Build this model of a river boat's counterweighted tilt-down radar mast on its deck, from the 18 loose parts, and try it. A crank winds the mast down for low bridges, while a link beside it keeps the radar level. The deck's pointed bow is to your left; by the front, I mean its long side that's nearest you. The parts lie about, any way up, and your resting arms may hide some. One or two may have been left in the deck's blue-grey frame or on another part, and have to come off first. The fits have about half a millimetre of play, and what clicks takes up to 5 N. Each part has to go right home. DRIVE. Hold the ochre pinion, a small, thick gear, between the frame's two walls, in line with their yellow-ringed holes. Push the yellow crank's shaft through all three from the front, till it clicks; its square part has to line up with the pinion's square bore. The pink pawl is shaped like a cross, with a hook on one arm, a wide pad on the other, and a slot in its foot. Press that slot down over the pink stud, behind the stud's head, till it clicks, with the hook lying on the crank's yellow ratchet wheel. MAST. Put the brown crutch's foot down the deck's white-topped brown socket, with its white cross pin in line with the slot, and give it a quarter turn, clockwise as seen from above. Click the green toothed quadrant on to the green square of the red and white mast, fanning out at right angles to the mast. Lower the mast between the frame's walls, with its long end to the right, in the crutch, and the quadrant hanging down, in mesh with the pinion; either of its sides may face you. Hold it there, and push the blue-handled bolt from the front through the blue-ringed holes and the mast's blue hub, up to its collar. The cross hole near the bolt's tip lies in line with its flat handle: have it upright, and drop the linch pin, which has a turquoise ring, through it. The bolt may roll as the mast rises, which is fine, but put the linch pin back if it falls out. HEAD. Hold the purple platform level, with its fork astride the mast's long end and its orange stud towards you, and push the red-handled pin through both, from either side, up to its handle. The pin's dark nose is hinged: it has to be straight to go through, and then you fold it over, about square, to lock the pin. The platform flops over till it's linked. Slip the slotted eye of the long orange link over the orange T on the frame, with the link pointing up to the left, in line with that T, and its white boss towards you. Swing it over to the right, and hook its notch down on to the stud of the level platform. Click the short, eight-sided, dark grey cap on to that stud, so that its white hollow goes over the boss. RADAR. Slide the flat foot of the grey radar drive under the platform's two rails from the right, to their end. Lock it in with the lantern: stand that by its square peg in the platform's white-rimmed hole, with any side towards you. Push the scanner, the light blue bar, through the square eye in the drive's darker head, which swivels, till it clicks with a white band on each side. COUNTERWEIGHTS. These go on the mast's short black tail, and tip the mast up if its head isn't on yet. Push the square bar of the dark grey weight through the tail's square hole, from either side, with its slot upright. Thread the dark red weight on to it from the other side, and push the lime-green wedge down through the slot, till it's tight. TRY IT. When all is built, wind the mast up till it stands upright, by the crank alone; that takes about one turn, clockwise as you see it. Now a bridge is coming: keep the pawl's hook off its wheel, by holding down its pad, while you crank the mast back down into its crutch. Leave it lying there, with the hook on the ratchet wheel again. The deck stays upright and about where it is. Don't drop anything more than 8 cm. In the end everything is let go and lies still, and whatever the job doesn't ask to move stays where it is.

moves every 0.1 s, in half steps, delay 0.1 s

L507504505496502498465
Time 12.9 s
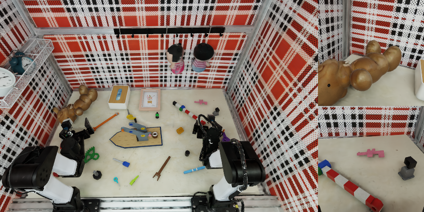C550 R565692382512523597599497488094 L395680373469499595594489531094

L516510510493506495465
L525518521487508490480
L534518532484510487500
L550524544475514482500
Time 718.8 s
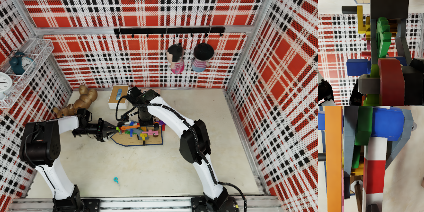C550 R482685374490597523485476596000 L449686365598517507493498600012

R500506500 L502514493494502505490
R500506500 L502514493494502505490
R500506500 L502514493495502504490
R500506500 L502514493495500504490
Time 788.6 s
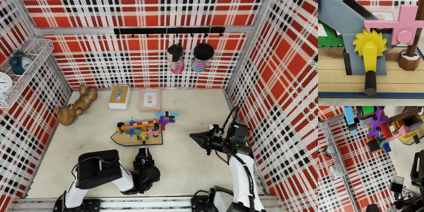C550 R534666344414523545506593464000 L482709348494517598600500506032

R499534524495502491500
R496536524495502491500
R496536524497502490500
R496534524497502490500
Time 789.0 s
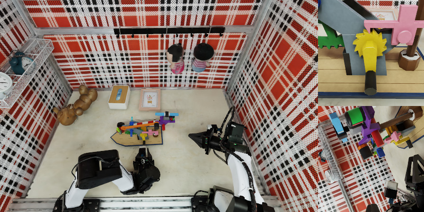C550 R533671346414527544509592461000 L482709348494517598600500506032

R496532527498504488500
R495534525500504490500
R493534526500504490500
R495534528501504489500
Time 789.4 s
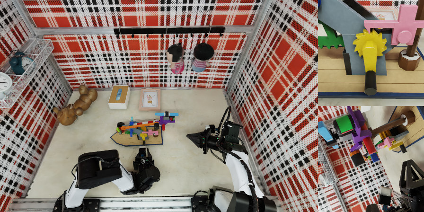C550 R532675348415530544512591460000 L482709348494517598600500506032

R491532530502504490500
R490532529504504489500
R489532530504504489500
R490528532507504489500
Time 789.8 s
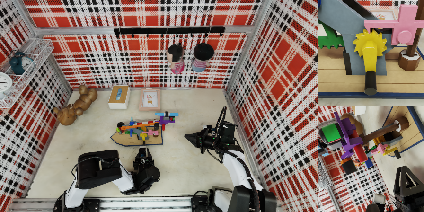C550 R530680351416533543515590460000 L482709348494517598600500506032

R488528533508504491500
R487526531508504491500
R484526531508504491500
R484522531511504491500
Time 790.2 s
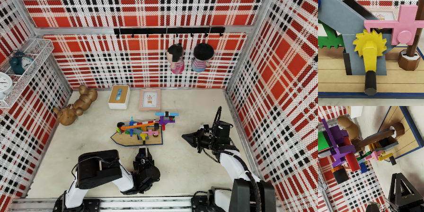C550 R528684353417535543518591462000 L482709348494517598600500506032

R490516526509506492500
R497508521508506494500
R500502518506506495500
R500502516505504496500
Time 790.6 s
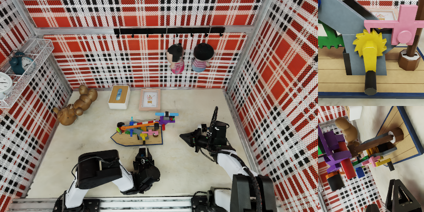C550 R526686355418535545519591464000 L482709348494517598600500506032

R500504513
R500506510
R501506507
R499502506
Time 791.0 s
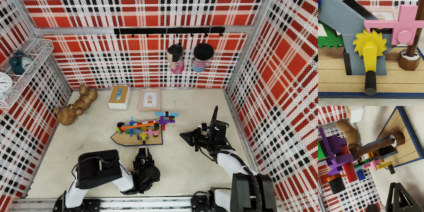C550 R526686356419535547520592465000 L482709348494517598600500506032

R500502503
hold
hold
R493504504502500499500
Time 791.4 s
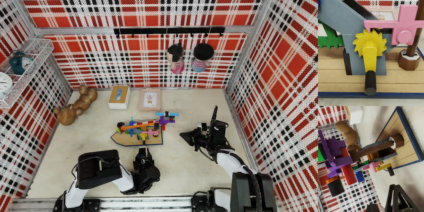C550 R526686357419536547520591465000 L482709348494517598600500506032

R484510508504500499500
R478514511509500498500
R477516514509500498500
R479508515512502498500
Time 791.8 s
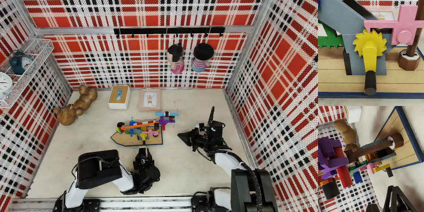C550 R523689357419536546522592466000 L482709348494517598600500506032

R480502517514502498500
R479500515516502500500
R479500515516502500500
R477498514514504501500
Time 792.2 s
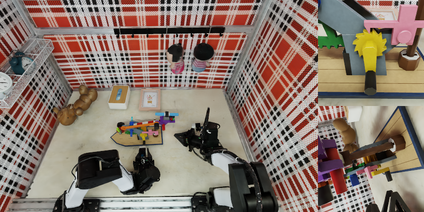C550 R519691358419535547523593471000 L482709348494517598600500506032

R477496514515504503500
R478494511515504503500
R479494512515504503500
R478490511515504503500
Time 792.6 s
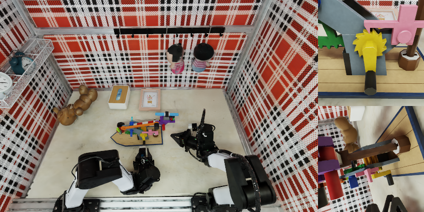C550 R515692359419532548522594475000 L482709348494517598600500506032

R478490511515504503500
R476490509517504504500
R478490508515504506500
R477490506515504506500
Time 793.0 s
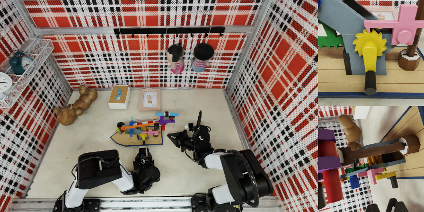C550 R510693359418528549521596480000 L482709348494517598600500506032

R477488506515504506500
R478486508514504504500
R480488507512504505500
R485490507509506505500
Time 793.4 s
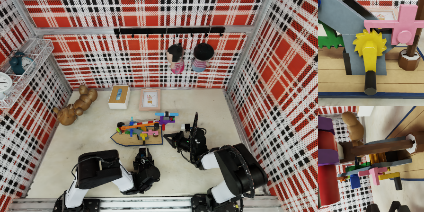C550 R505692359417524551520597485000 L482709348494517598600500506032

R489492506508504504500
R496492508507504502500
R501492507507504502500
R501494507
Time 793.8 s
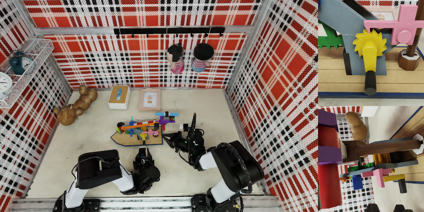C550 R504692359417523552518597487000 L482709348494517598600500506032

R501496504
R501496502
hold
hold
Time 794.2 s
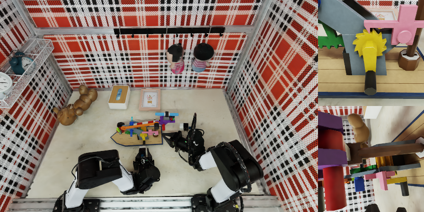C550 R504691360418521553518598488000 L482709348494517598600500506032

hold
hold
hold
L499500511
L497502521
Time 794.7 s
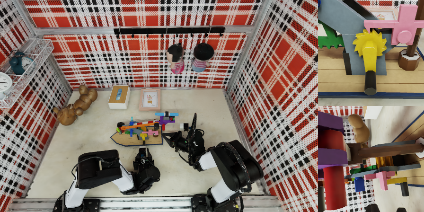C550 R504691360418521553518598489000 L482709348494517598600500506032

L497504534
L493504542
L494502536
L500498531
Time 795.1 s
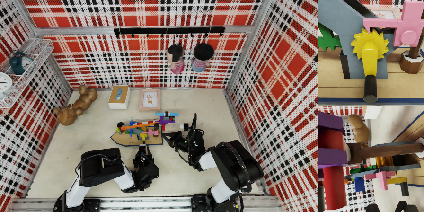C550 R504691360418521553518598489000 L481711352494517598600500506032

L502498527
L500498528
L496500527
L497498521
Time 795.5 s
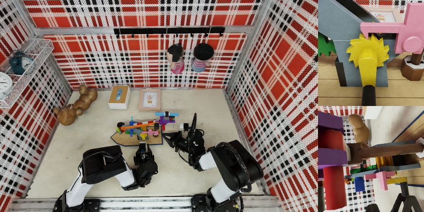C550 R504691360418521553518598489000 L481711355495517598600499506032

L498498520
L497500521
L497500521
L496500517
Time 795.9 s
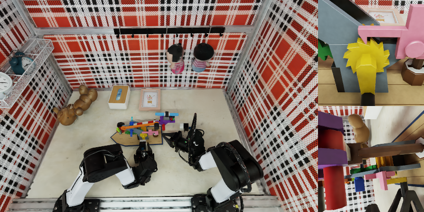C550 R504691360418521553518598489000 L482711357495517598600499505032

L496498511
L496498508
L496498508
L495498507
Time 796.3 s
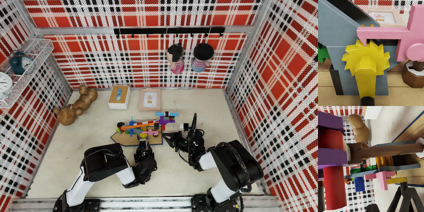C550 R504691360418521553518598489000 L482711358495517598600499505032

L495500507
L497500505
hold
hold
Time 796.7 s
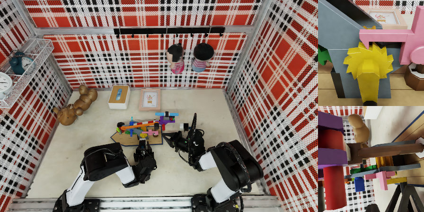C550 R504691360418521553518598489000 L481711359494517598600500506032

hold
L500500500501500502495
L500500500501500502495
L500500500501500502495
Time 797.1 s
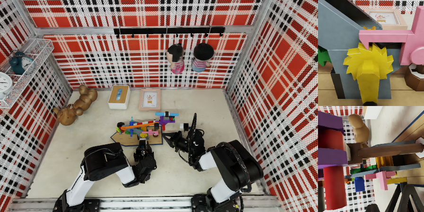C550 R504691360418521553518598489000 L481711359495517598600500505029

L500498500500500500495
L500498500500500500495
L499498498500500500495
L499498498500500500495
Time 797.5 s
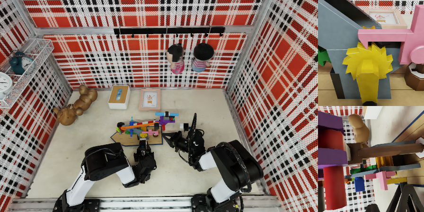C550 R504691360418521553518598489000 L481711359495516599600501505022

L499498498500500500495
L499498498500500500495
L499498498500500500495
L499498498500500500495
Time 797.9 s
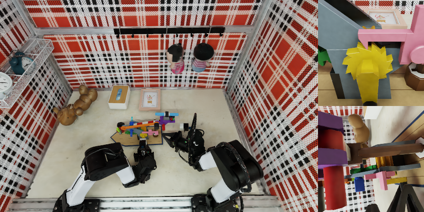C550 R504691360418521553518598489000 L481711359495516599600501505015

L499498498500500500495
L500498500500500500495
L500498500500500500495
L494500499500500500509
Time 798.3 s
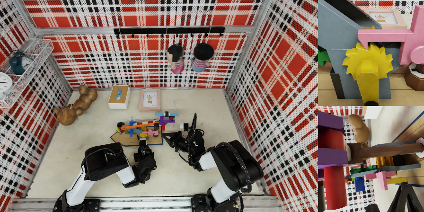C550 R504691360418521553518598489000 L481711359495516599600501505012

L490500500
L486498499
L483498498
L482496500
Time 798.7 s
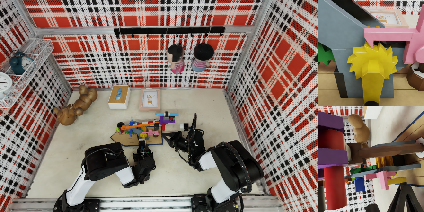C550 R504691360418521553518598489000 L480711359494516599600500506013

L484494500
L484492500
L484492500
L484490500
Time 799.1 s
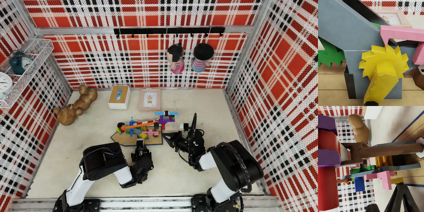C550 R504691360418521553518598489000 L478711359494516599600500506013

L484490500
L486488502
L486488502
L487486500
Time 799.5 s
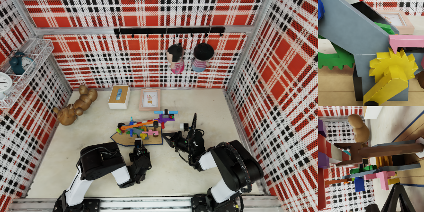C550 R504691360418521553518598488000 L476710359495517598600500505013

L487484500
L487482500
L490482500
L492482499
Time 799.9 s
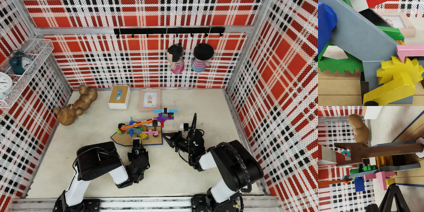C550 R504691360418521553518598488000 L474707359495516599600500506013

L493482501
L494482499
L496482501
L496482501
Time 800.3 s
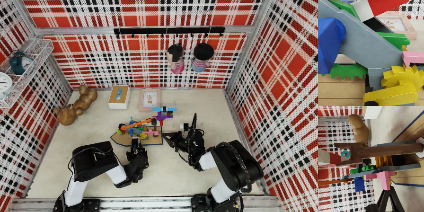C550 R504691360418521553518598488000 L473706358494516599600500506013

L498482501
L498486501
L498490501
L498494501
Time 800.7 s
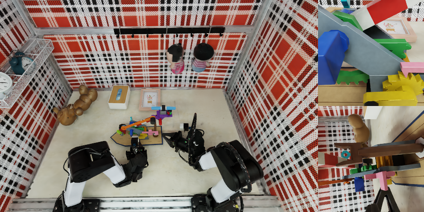C550 R504691360418521553518598488000 L473703358494516599600500506013

L500496500
L500496500
L498496501
L498496501
L500496500
